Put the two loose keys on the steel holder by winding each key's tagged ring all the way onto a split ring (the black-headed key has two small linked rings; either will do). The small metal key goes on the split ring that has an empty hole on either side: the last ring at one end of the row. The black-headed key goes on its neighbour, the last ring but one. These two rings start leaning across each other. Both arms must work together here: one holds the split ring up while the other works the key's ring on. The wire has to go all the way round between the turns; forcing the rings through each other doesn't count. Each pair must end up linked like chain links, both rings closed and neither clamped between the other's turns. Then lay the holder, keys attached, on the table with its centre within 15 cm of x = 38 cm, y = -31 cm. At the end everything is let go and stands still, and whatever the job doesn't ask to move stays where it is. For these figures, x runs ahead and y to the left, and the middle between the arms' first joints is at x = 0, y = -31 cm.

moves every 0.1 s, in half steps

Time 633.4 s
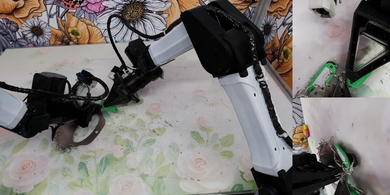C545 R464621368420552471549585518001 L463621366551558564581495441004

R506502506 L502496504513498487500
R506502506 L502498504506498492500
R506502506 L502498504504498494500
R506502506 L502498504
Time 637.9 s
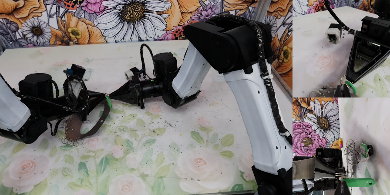C545 R469613371401513489514599497001 L467611369574529561565490425004

R498494500 L504486500504502498500
R498494500 L504488500
R498496500 L504488500
R498496500 L504488500
R498496500 L504488500
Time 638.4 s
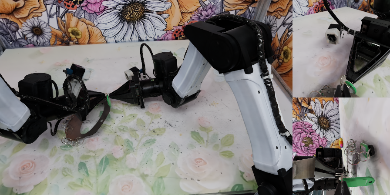C545 R469612371401513489514599497001 L467611369574529561565491425004

R498496500 L504490500
L504492498
L504496498
R498504498 L504498498
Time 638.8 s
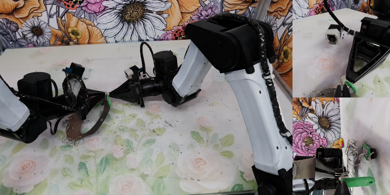C545 R469611371401513489513599497001 L467609369574528561565491425004

R498504498 L502498500
R498504498
R498504498
R498504498
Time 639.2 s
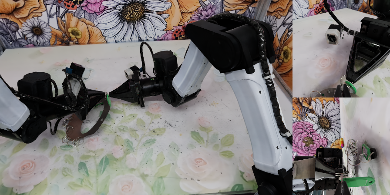C545 R469611371401513489513599497001 L467609369574528561565491425004

R498504498
R498504498
R500504498
R500504498 L500498500502502498490
R498504498
R498504498
R500504498
R500504498
R500504498
R500504498
R500504498
R500504498
R500506498
R500506498
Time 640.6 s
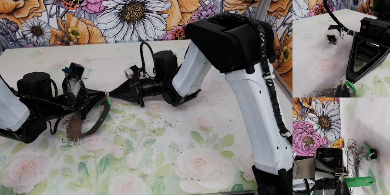C545 R469611371401513489513599497001 L467609369575527561565491424003

R500506498
R500506498
R500506498
R500506498
R500506498
R500506498
R500506498
R500506498
R500506498
R500506498
R498516500504492494506 L500510500494492506506
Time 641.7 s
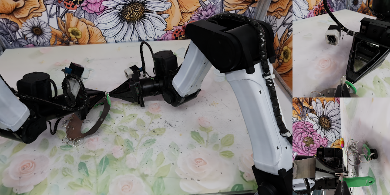C545 R469611371401513489513599498001 L467609370575527561565491424003

R498524500509484490500 L498520498489486509500
R494526500513480487500 L496526496487482511500
R496530494513480485500 L497530490483482513500
R491528485511482485500 L491528483479486511500
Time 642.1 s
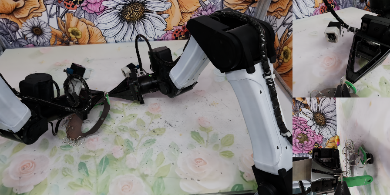C545 R468613373403519482519598503001 L466611371569530566570493429003

R487522483511484485500 L485526479477488509500
R479518483511488485500 L477524479478490507500
R475518481511490485500 L473524479476490507500
R471520482513490487500 L469526478476490507500
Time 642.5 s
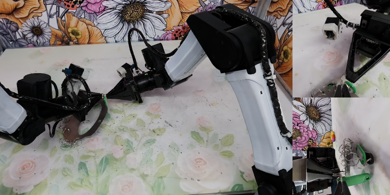C545 R466613371406525477524597505002 L464611369567534566572490432003

R467520482515492487500 L467528478476490507500
R467522482515492487500 L465530478476490507500
R465524480515492487500 L465532476475490509500
R465526480513492485500 L465534476475490509500
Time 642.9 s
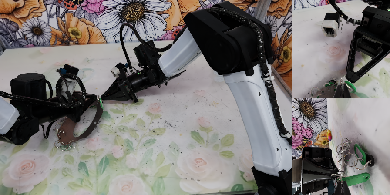C545 R462614370408530474529595509002 L460611368565537567574488434003

R465528480511492483500 L463538476475490509500
R465530480507492478500 L465542476476490507500
R467534478505492476500 L467544474473490509500
R471538478505492480500 L471548474473490509500
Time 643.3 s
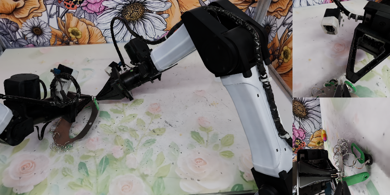C545 R459614369411538474537592510002 L457611367563538568576487437003

R475542479507492482500 L473552473471492508500
R477544479509494486500 L475556473471492508500
R477546479509494486500 L475558473469492510500
R479550481511496489500 L478562471467492510500
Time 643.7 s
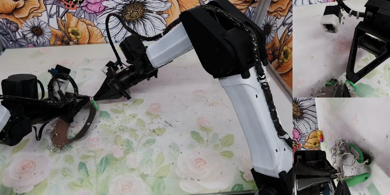C545 R457614369414544474542590512002 L455611367562539568577486438003

R481554479511498489500 L478566471467490510500
R485554479509496490500 L480566469467492510500
R487554479507496490500 L482566469467492510500
R489554477507496490500 L486566469467492510500
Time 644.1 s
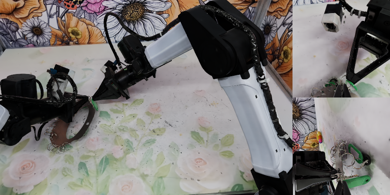C545 R456614369414545475543589514002 L454612368561539569578486439003

R489554477505496490500 L486566469467494510500
R489554477505496490500 L486566469467494510500
R489554477505496490500 L486566467467494510500
R491554477505496490500 L486564469467494510500
R491552477505496490500 L486564467467494510500
R491552477505496490500 L488564469467494510500
R493552478503496490500 L490564469470496508500
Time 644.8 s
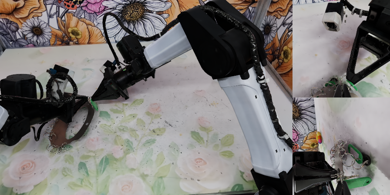C545 R455614369414546476543589515002 L453612367560540569579486440003

R495552480503496490500 L490562469470496508500
R495552478503496490500 L492562470470498508500
R495552478501496490500 L492560470470498508500
R493542480502494496500 L491550475476498507500
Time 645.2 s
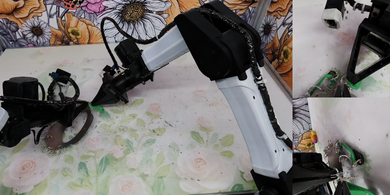C545 R455618367416549475547587513002 L453615365558545567580484441003

R494524492506496500500 L493532488484498503500
R494524492506496500500 L493530488486498503500
R495524490 L495530488486500503500
R498524492 L497528486486500503500
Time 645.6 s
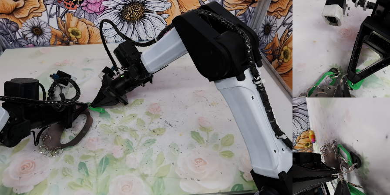C545 R454620367417549475547587516002 L453618365557549566580483443004

R498512494 L498516492492500502500
R498508496 L498508494
R498508496 L498508494
R500506496 L500506494
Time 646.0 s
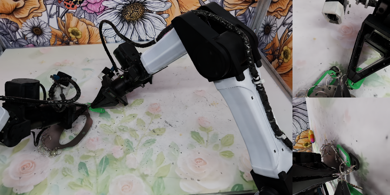C545 R454620366417550476547587517002 L452618365557550566581483443003

R500506496 L500506494
R500506496 L500504496
R500506496 L500504496
R500506496 L500504496
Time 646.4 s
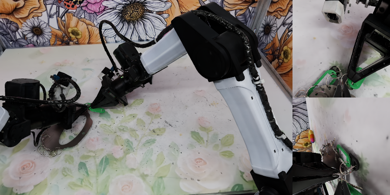C545 R454620366417549476547587517002 L452618364557550565581482443003

R500506496 L500504496
R500506496 L500504496
R500506496 L500502496
R500506496 L500502496
R500504496 L500502496
R500504496
R502506496
R500504496
R500504496
R502504496
R502504496
R502504496
R502504498
R502504498
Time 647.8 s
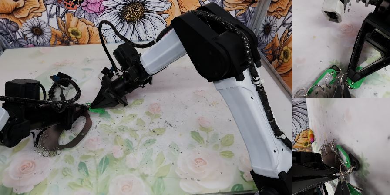C545 R454620366417549475546587518001 L452619364557551565581482444003

R502504498
R502504498
R502504498
R502504498
R502504498
R502504498
R502504498
R502504500
R502504500
R502504500
R502504500 L502498502502502498514
R502504500 L502498502502502498508
R502504498 L502492508
